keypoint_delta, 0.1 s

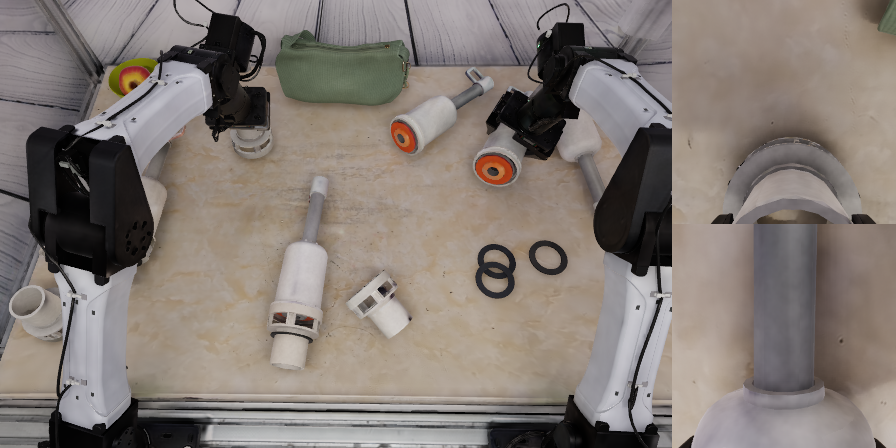R 320 649 520, -7 96 28, 83 22 -52, 71. L -176 623 554, 1 89 46, 100 -1 -1, 51. Camera 695, -1 88 47, 100 1 0

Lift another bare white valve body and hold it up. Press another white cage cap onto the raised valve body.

R487418478506478528466493541 L507432458507477524540490522
